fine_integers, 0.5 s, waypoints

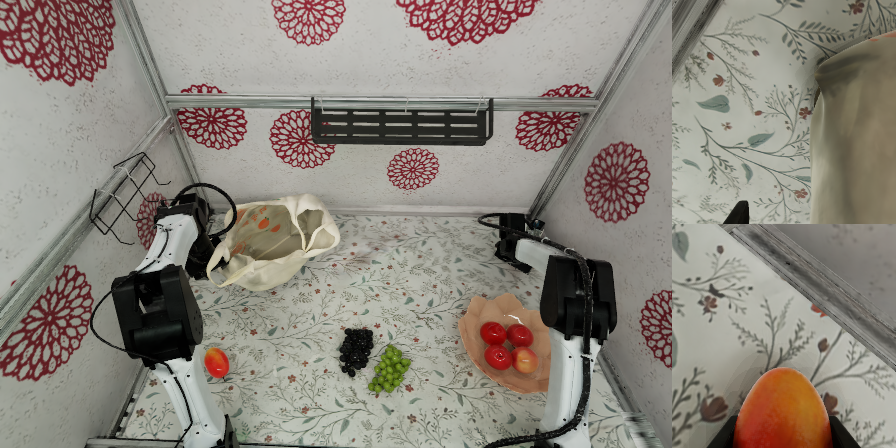R 547 -462 23, 40 -58 -71, -75 -65 11, 47. L 408 424 116, 17 5 -98, 61 -79 6, 39. Camera -96 73 818, 70 3 -71, 4 -100 -1
54697,-46227,2283,23736,-10154,8974,4656,40806,42421,11640,29520,10191,2790,3907

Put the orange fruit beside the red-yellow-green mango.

54139,-45148,6002,23934,-9898,8787,256,40807,42421,11639,29520,10191,2791,3996
